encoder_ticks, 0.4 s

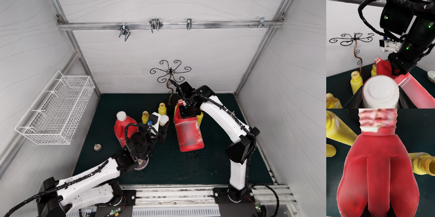R joints 37 113 124 -85 9 25, 352 -77 241, 32 4 -95, 17 -99 2, 14. L joints -55 56 40 17 -23 0, 256 55 330, 85 -53 1, -53 -85 0, 47. Camera -134 61 880, 64 -1 -76, -2 -100 0
2471,3329,3463,1080,2152,2337,14,1419,2686,2500,2239,1781,2050,47

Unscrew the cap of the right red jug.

2476,3301,3415,1159,2168,2339,0,1419,2686,2500,2239,1781,2050,42
